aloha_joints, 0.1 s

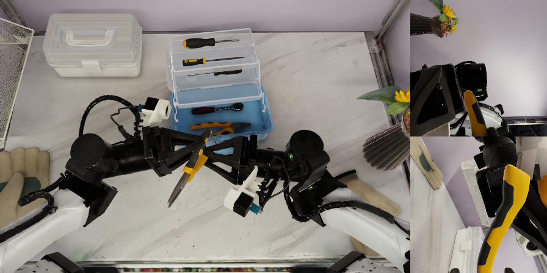R joints 30 77 29 43 -51 -78, 233 -9 228, 13 99 -4, 27 1 96, 33. L joints -31 74 32 52 49 -98, 236 16 293, 17 -98 12, 1 12 99, 13. Camera 1 4 855, 41 0 -91, 0 -100 0
[-0.541, 1.297, 0.551, 0.904, 0.847, -1.713, 0.14, 0.527, 1.345, 0.512, 0.756, -0.893, -1.369, 0.36]

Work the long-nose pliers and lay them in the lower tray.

[-0.541, 1.297, 0.551, 0.904, 0.847, -1.713, 0.00, 0.536, 1.348, 0.517, 0.780, -0.875, -1.368, 0.34]
